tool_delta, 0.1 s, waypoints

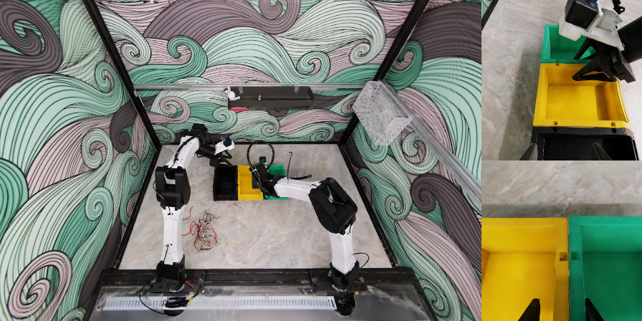R 96 813 570, -3 69 72, 100 1 3, 35. L -57 711 599, 80 59 2, 4 -1 -100, 44. Camera 880, 0 76 64, 100 0 0

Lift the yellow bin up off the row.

R501504504501500500476 L500500500500500500499
